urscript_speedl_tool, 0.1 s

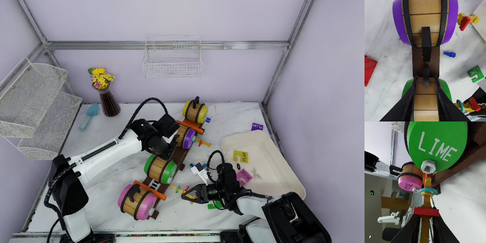R 11 781 270, -97 22 -7, 18 91 37, 19. L -69 714 426, 15 94 30, 89 1 -47, 40. Camera 884, 0 77 64, 100 0 0

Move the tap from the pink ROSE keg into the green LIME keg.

speedl(in_tool([0.010, 0.011, -0.006, 0.06, 0.00, 0.16]), a=5) # right
rq_move(255) # right
speedl(in_tool([0.002, 0.002, -0.003, 0.00, 0.00, 0.00]), a=5) # left
rq_move(147) # left
